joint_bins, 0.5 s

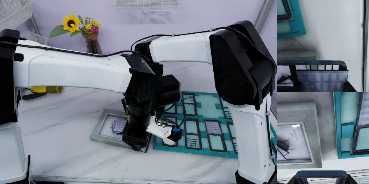R joints 43 116 93 -76 -15 56, 224 -36 81, -31 8 -95, -25 -97 0, 53. L joints -66 108 85 -68 0 38, 140 -10 90, -1 3 -100, -97 23 2, 51. Camera -148 -32 558, 73 5 -68, 5 -100 -2

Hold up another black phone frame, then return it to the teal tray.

128 128 128 128 128 128 107 128 128 128 128 128 128 126
